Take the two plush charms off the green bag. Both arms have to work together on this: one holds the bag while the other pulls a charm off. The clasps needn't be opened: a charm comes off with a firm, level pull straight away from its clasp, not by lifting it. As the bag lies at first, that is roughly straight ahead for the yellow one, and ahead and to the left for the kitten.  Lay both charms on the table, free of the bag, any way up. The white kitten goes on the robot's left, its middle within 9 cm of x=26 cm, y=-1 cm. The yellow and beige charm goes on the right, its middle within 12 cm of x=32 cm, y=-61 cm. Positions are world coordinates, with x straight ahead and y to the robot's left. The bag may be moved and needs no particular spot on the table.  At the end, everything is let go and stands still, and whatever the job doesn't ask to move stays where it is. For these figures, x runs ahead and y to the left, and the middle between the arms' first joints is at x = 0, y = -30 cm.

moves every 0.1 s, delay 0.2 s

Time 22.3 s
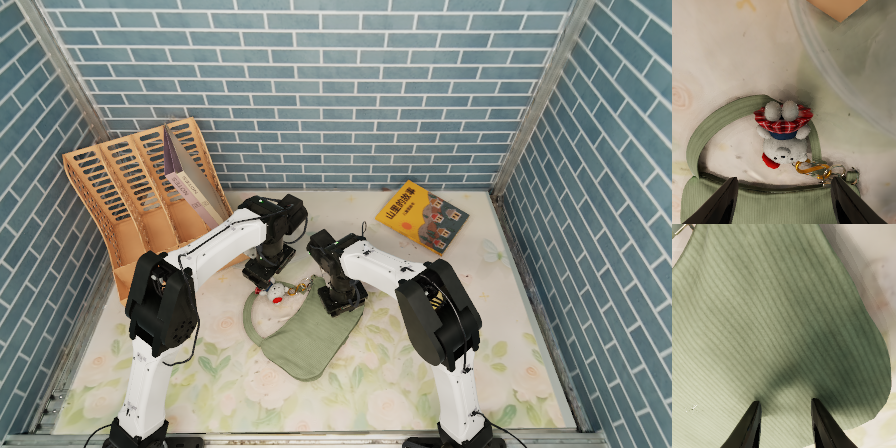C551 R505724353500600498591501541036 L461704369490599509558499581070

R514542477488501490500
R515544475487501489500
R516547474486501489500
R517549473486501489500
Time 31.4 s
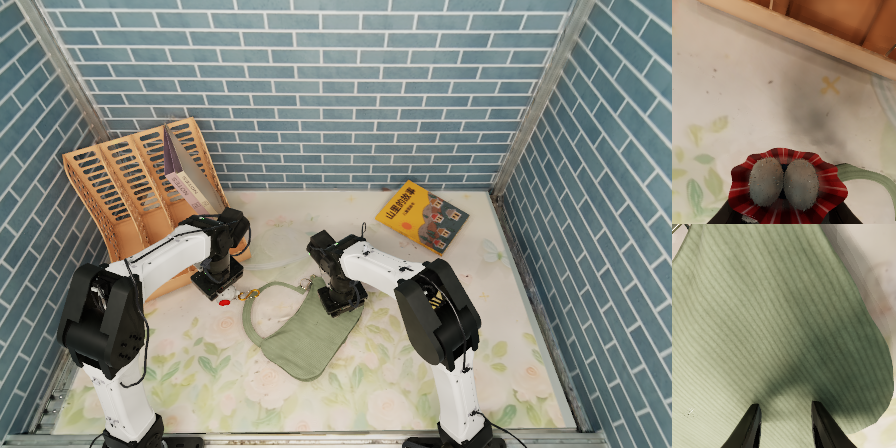C551 R505725353500600498591501542036 L430708361485599508570505571048

R501492500499500500500 L496497491498522493500
R501492500 L500498495499516494500
R502479499500503499500 L499497495499517494500
R505467497501506499500 L497497492499518494500
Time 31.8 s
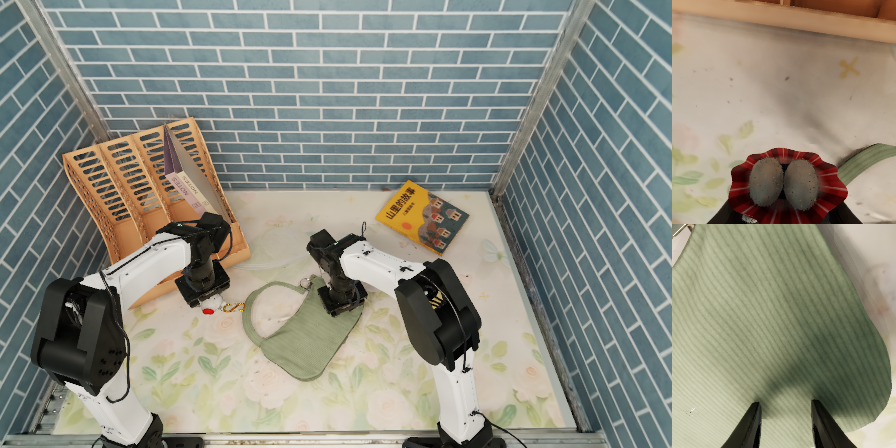C551 R505724353500600498591501542036 L426707357489599506582506556048

R507465495500507498500 L495497491499517494500
R512469493502514498500 L492498488498520494500
R517477492502520497500 L491500486497524493500
R521484490502524496500 L488509481496526493500
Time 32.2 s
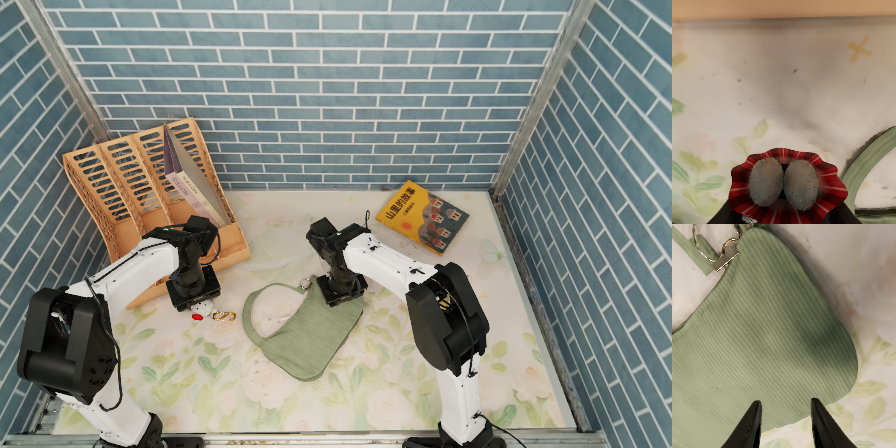C551 R504713356496600504592502538036 L422706353493600504591505542048

R523489491503527496500 L487515480496526493500
R524493491503528496500 L492524486498521493500
R523494492504529496500 L497530494501515494500
R523494493504529496500 L501532502504510494500
